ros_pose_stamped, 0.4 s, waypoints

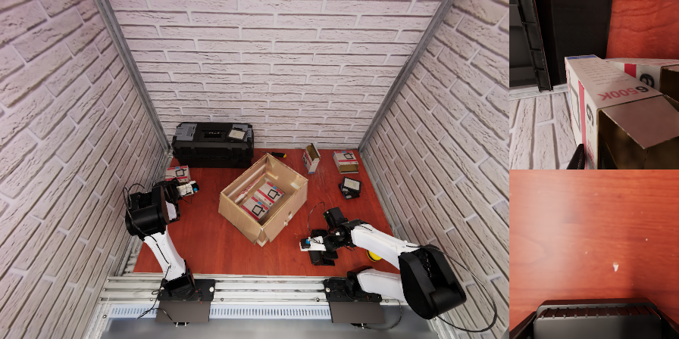R 140 -190 18, -4 41 -91, 100 8 -1, 90. L 453 444 74, 93 17 -33, -33 -6 -94, 13. Camera -128 71 893, 63 -1 -78, 0 -100 2
right_pose: {position: {x: 0.1403, y: -0.1904, z: 0.0179}, orientation: {x: -0.663, y: -0.719, z: -0.139, w: 0.156}}
right_gripper: {position: 0.0899}
left_pose: {position: {x: 0.4533, y: 0.4435, z: 0.0736}, orientation: {x: -0.626, y: 0.523, z: -0.370, w: 0.445}}
left_gripper: {position: 0.0127}

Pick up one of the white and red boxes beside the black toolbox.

right_pose: {position: {x: 0.1400, y: -0.1904, z: 0.0180}, orientation: {x: -0.665, y: -0.716, z: -0.139, w: 0.160}}
right_gripper: {position: 0.0489}
left_pose: {position: {x: 0.4581, y: 0.4444, z: 0.0850}, orientation: {x: -0.591, y: 0.491, z: -0.409, w: 0.492}}
left_gripper: {position: 0.0118}
